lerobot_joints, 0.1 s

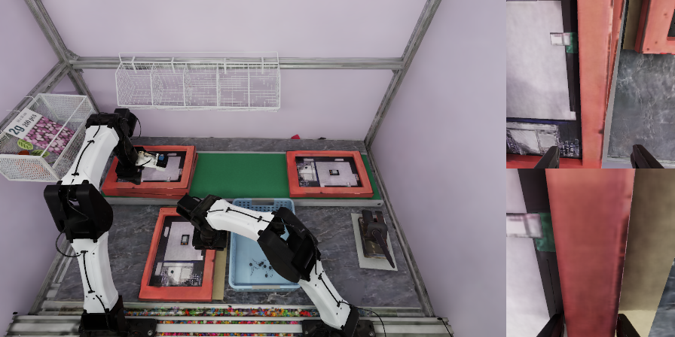R joints 56 128 101 -59 -3 56, 241 72 29, 1 9 -100, 0 -100 -9, 37. L joints 2 126 127 -86 -1 91, 443 322 154, 8 1 -100, -100 -2 -8, 57. Camera -108 -61 873, 63 0 -78, 0 -100 1
{"right_j1.pos": 56.2, "right_j2.pos": 127.9, "right_j3.pos": 101.0, "right_j4.pos": -59.1, "right_j5.pos": -3.2, "right_j6.pos": 55.9, "right_grip.pos": 40, "left_j1.pos": 1.6, "left_j2.pos": 125.9, "left_j3.pos": 127.5, "left_j4.pos": -86.4, "left_j5.pos": -0.9, "left_j6.pos": 90.8, "left_grip.pos": 60}

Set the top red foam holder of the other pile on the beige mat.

{"right_j1.pos": 56.4, "right_j2.pos": 128.8, "right_j3.pos": 103.0, "right_j4.pos": -61.3, "right_j5.pos": -3.0, "right_j6.pos": 56.1, "right_grip.pos": 0, "left_j1.pos": 1.6, "left_j2.pos": 125.9, "left_j3.pos": 127.5, "left_j4.pos": -86.4, "left_j5.pos": -0.9, "left_j6.pos": 90.8, "left_grip.pos": 61}
